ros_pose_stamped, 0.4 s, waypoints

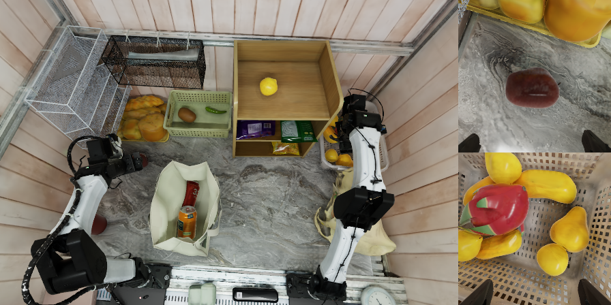R 511 -428 156, 23 -37 -90, -97 -12 -20, 77. L 382 406 123, 49 7 -87, 29 -95 8, 92. Camera 73 -2 930, 42 3 -91, 6 -100 0
right_pose: {position: {x: 0.5107, y: -0.4275, z: 0.1562}, orientation: {x: 0.718, y: -0.660, z: 0.214, w: 0.059}}
right_gripper: {position: 0.0771}
left_pose: {position: {x: 0.3824, y: 0.4060, z: 0.1226}, orientation: {x: 0.954, y: 0.154, z: 0.259, w: 0.003}}
left_gripper: {position: 0.0922}

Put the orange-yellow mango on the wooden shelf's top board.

right_pose: {position: {x: 0.4952, y: -0.4384, z: 0.1193}, orientation: {x: 0.667, y: -0.715, z: 0.174, w: 0.117}}
right_gripper: {position: 0.0773}
left_pose: {position: {x: 0.3823, y: 0.4060, z: 0.1226}, orientation: {x: 0.953, y: 0.154, z: 0.259, w: 0.003}}
left_gripper: {position: 0.0929}
